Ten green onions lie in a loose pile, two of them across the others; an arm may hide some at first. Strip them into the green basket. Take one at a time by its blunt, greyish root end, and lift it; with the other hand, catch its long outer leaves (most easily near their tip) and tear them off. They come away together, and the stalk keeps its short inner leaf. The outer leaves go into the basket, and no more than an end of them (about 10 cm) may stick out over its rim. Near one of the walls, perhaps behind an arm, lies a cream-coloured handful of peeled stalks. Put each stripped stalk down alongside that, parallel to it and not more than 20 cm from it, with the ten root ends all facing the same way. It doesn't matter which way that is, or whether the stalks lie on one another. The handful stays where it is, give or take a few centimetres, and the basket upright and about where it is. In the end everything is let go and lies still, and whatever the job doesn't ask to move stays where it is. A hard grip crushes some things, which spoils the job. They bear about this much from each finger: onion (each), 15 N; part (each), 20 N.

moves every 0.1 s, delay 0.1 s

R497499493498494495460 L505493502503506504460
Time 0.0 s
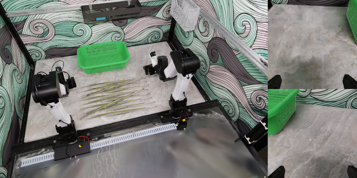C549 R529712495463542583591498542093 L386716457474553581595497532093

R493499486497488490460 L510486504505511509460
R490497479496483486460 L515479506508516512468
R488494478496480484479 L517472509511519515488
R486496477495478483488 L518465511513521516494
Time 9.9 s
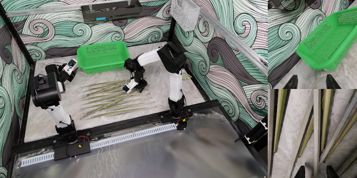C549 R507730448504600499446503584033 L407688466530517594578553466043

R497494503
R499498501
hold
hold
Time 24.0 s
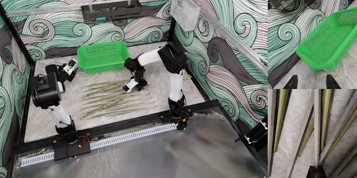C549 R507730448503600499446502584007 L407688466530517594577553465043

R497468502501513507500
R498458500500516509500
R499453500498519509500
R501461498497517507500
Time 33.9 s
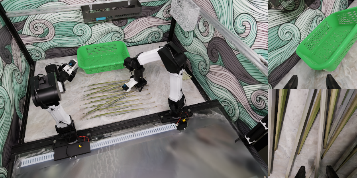C549 R507729449504600499447503585032 L407688466530517594577553465043

R495506505501503502500
R495504504501503502500
R496503504501503502500
R496502503501502502500
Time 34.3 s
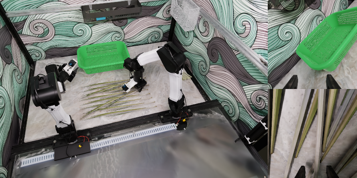C549 R506730449504600500447502585032 L407688466530517594577553465043

R497502503
R497502503
R497501503
R498501502
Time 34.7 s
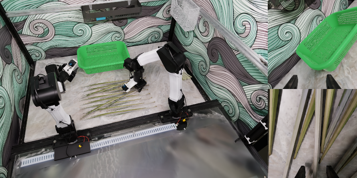C549 R506730450503600501448501585032 L407688466530517594577553465043

hold
hold
hold
hold
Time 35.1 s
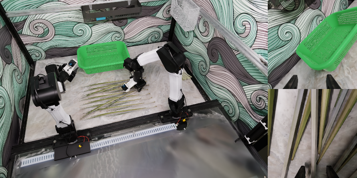C549 R505730450502600501448500586032 L407688466530517594577553465043

hold
R500500499499500500475
R500500499499500500475
R500500499499500500489
R498500502
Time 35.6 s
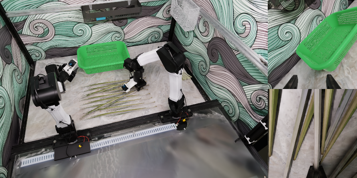C549 R506730449503600500448502586007 L407688466530517594577553465043

R498500502
R498500502
R498500502
R498500502
R498499502
R498499502
R498499502
R498499502
R498499502
R498499502
R499484501501507503500
R499469501500513506500
R498468501501513507500
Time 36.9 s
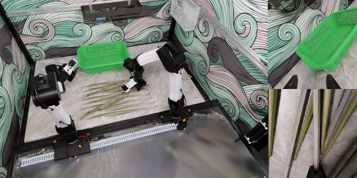C549 R505730450502600499450502587006 L407688466530517594577553465043

R499457499500515508500
R502453494499517508500
R504462492497515506500
R505459491497516507500
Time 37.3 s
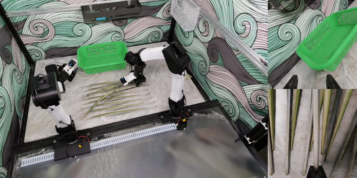C549 R503718453492600503466495594006 L407688466530517594577553465043

R506457490496518507500
R506463491497515505500
R505458492497516507500
R506456492497518508500
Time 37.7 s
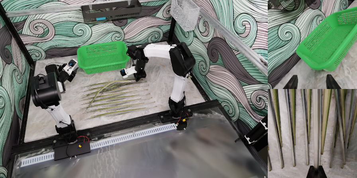C549 R503709453486599503479494597006 L407688466530517594577553465043

R507463492497515506500
R506458493497516507500
R506456492497518508500
R506463492497515507500
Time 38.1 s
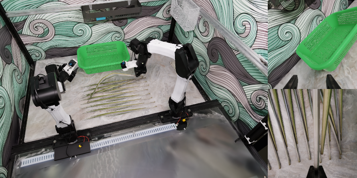C549 R504698454480598505494494600006 L407688466530517594577553465043

R507462492498515507500 L515498502
R507462493497515507500 L530496504
R506462494497515507500 L537495504
R507460495498516508500 L540493504
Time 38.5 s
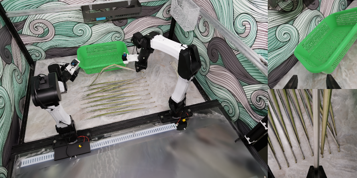C549 R504688455475597507510495599006 L413688467531518593577553464043

R507459493498516508500 L536492505500497500500
R507460493498516508500 L533494505500496500500
R507459494498516509500 L533494505500496500500
R508460493498516508500 L531493506500495500500
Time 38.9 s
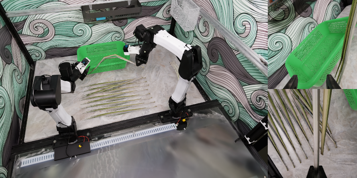C549 R505676457469594512527497596006 L429687468533518593575554462043

R508462493498515508500 L530491507500495500500
R507471492499511506500 L519491507500495500500
R506482491499507504500 L514490508501495499500
R506490490499504502500 L512492507500496499500
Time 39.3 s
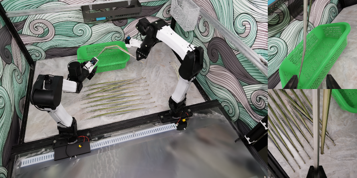C549 R506669458465593515538500592006 L438686469532518593576554464043

R505491491499502502500 L514493506
R504491492 L515495506
R504491493 L512497506
R503491494 L510498506
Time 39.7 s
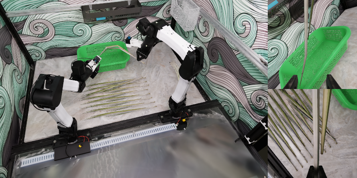C549 R506668457465593514540501592006 L442684469531518594577554465043

R502493496 L510498505
R501496498 L511497505
L511497505
L509498505
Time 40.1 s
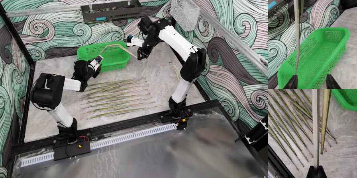C549 R507666456464592515540501592006 L444684470530518594577554465043

L506498505
L504498504
L504498504
L504498503
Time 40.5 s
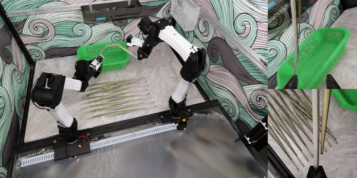C549 R507666456464592515540501592006 L445684470529518594577554466043

L504498503
L503498502
L502499501
hold
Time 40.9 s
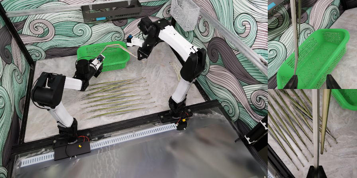C549 R507666456464592515540501592006 L446683471529518594577554466043

hold
hold
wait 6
L498495513
L495490525
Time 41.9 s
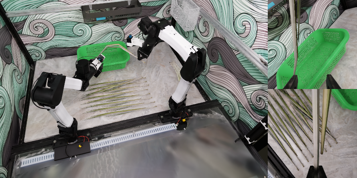C549 R507666456464592515540501592006 L446683472529519594577554465043

L495488535
L494490536
L500496535
L505501535
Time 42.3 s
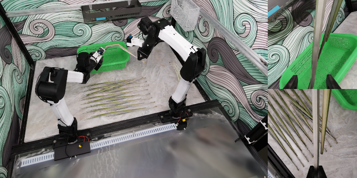C549 R507666456464592515540501592006 L446678484528516595578554467043

L505504522498502501500
L502505510
L500505500499502501463
L500503499499501501463
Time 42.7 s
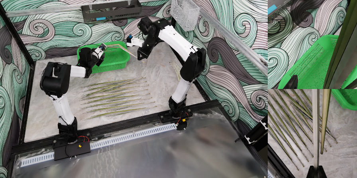C549 R507666456464592515540501592006 L447678490529517594578553466033

L499503499499501501482
L499503499
L499502499
L499502499
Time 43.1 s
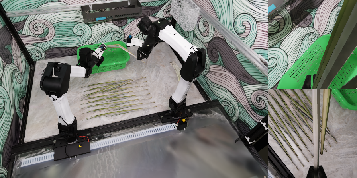C549 R507666456464592515540501592006 L448679490529518594577553466003

R503505502500501500500 L498492505503501509500
R506509504500502499500 L497482511506501516500
R509512506500503499500 L497472516509500521500
R510511506 L496469518511500524500
